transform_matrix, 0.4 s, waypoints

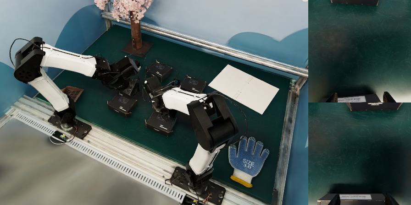R 242 -79 78, 59 2 -81, -1 -100 -3, 54. L 259 122 84, 56 -11 -82, -14 -99 4, 54. Camera -366 -309 899, 57 29 -77, 45 -89 0
right matrix: 0.810 -0.013 0.586 0.242 -0.027 -1.000 0.016 -0.079 0.586 -0.029 -0.810 0.078; gripper: 0.054
left matrix: 0.819 -0.141 0.556 0.259 -0.095 -0.989 -0.111 0.122 0.566 0.038 -0.824 0.084; gripper: 0.054

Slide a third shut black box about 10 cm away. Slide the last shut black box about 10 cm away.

right matrix: 0.807 -0.042 0.589 0.152 -0.058 -0.998 0.009 -0.073 0.587 -0.042 -0.808 0.081; gripper: 0.055
left matrix: 0.823 -0.069 0.564 0.161 -0.036 -0.997 -0.070 0.150 0.567 0.037 -0.823 0.083
